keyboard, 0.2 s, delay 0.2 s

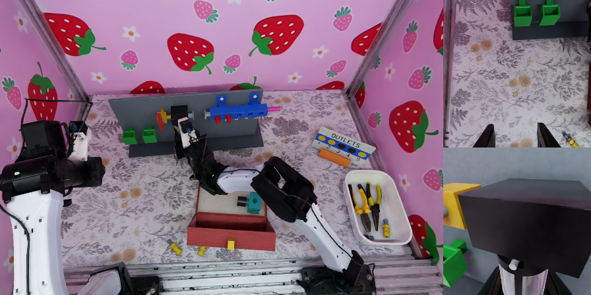R -129 745 557, -42 5 91, 91 0 42, 41. L -320 612 325, -3 87 49, 100 0 5, 39. Camera 874, 1 84 55, 100 -1 0

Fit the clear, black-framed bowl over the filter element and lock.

R> d1 f1 w1 q6 x41
